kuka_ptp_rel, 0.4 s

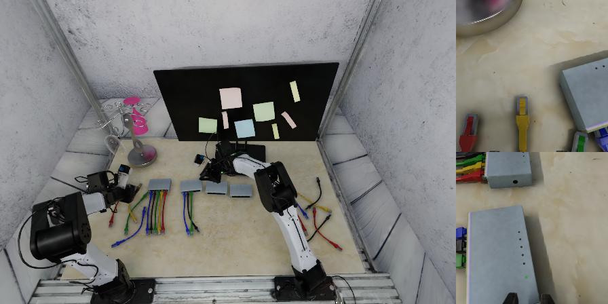R joints 30 139 105 -23 -41 -43, 445 67 53, 6 78 -62, 100 -8 -1, 14. L joints 20 95 41 5 25 25, 386 371 56, 71 -19 -68, -26 -96 0, 35. Camera -146 -47 877, 67 -1 -74, -1 -100 -1

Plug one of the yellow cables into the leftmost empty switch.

R: PTP_REL {A1 -0.01, A2 0.08, A3 0.34, A4 -0.32, A5 -0.03, A6 -0.07}
R: GRIP(14.2)
L: PTP_REL {A1 0.08, A2 4.83, A3 -1.35, A4 6.62, A5 -0.60, A6 -0.93}
L: GRIP(35.7)
